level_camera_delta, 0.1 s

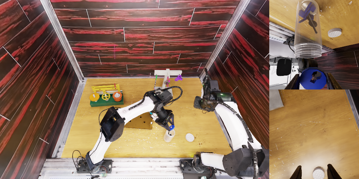R 393 671 417, 13 90 41, 95 1 -32, 40. L 207 723 305, 55 72 -43, 64 -3 77, 39. Camera 885, -1 77 63, 100 1 0

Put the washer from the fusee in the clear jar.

R500500500500500500501 L506502492495501501461
